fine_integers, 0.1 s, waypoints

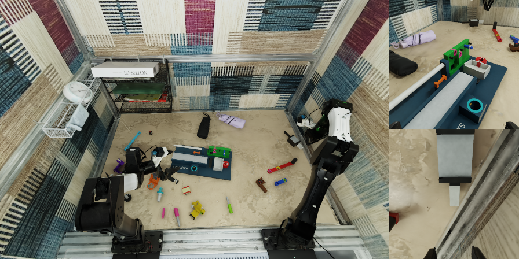R 414 -531 102, 0 0 -100, 42 -91 0, 32. L 309 168 125, 39 -89 -22, -92 -40 -2, 89. Camera -109 69 863, 63 0 -78, -2 -100 -1
41426,-53123,10175,30665,6729,-86,3202,30874,16823,12531,16941,-11247,13721,8900

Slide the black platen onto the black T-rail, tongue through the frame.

42635,-52914,8913,30645,6847,30,3256,30839,16804,12610,17025,-11222,13734,8900
